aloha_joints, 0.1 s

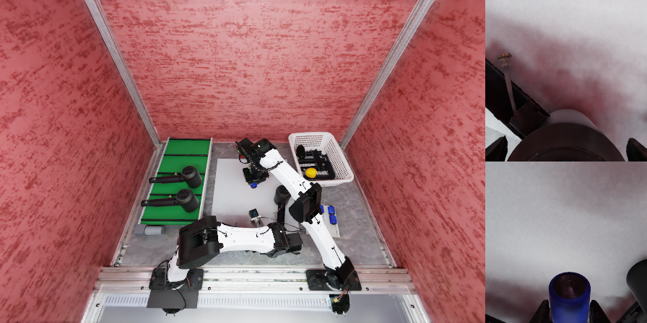R joints 39 143 151 -95 0 24, 370 1 132, 6 4 -100, 26 -96 -2, 28. L joints -78 113 81 -65 -34 -103, 157 -6 72, 53 21 -82, 37 -93 0, 90. Camera -119 57 893, 63 0 -78, 0 -100 1
[-1.368, 1.975, 1.415, -1.132, -0.589, -1.800, 0.99, 0.685, 2.488, 2.640, -1.654, -0.001, 0.423, 0.31]

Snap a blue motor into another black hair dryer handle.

[-1.372, 1.994, 1.418, -1.133, -0.597, -1.801, 1.00, 0.684, 2.488, 2.637, -1.672, -0.004, 0.424, 0.00]
